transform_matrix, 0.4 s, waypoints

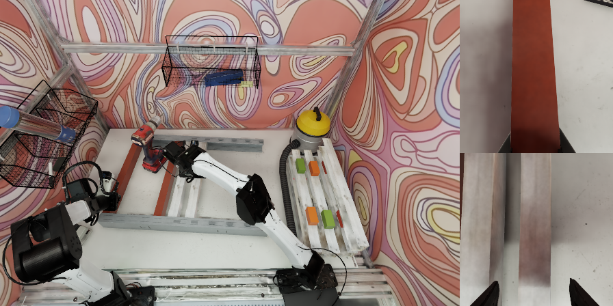R 435 53 90, 49 -8 -87, -16 -99 0, 62. L 377 393 35, 63 -11 -77, -17 -99 0, 30. Camera -118 -16 872, 63 -8 -77, -12 -99 1
right matrix: 0.857 -0.159 0.490 0.435 -0.139 -0.987 -0.077 0.053 0.496 -0.002 -0.868 0.090; gripper: 0.062
left matrix: 0.756 -0.166 0.633 0.377 -0.126 -0.986 -0.108 0.393 0.642 0.002 -0.767 0.035; gripper: 0.030

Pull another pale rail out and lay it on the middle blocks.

right matrix: 0.846 -0.159 0.508 0.437 -0.149 -0.987 -0.060 0.058 0.511 -0.025 -0.859 0.085
left matrix: 0.769 -0.157 0.620 0.373 -0.106 -0.987 -0.119 0.390 0.631 0.025 -0.776 0.029; gripper: 0.000
